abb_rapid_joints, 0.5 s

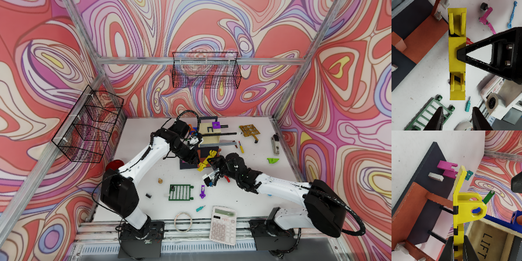R joints 45 78 35 16 0 -98, 284 -22 152, 63 63 -45, 22 41 88, 9. L joints -30 93 83 -62 29 6, 262 53 197, -2 -56 -83, -65 -62 44, 31. Camera -123 65 890, 64 -2 -77, -2 -100 1
T_ROB_R: MoveAbsJ [45.4,78.0,35.4,16.4,0.1,-98.1], vmax, fine, tool0;
T_ROB_R: g_MoveTo 8.9;
T_ROB_L: MoveAbsJ [-30.1,93.0,83.5,-62.2,29.4,6.1], vmax, fine, tool0;
T_ROB_L: g_MoveTo 30.8;

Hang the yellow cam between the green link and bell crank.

T_ROB_R: g_MoveTo 0.0;
T_ROB_L: MoveAbsJ [-24.2,81.8,79.3,-65.5,26.6,13.0], vmax, fine, tool0;
T_ROB_L: g_MoveTo 0.0;
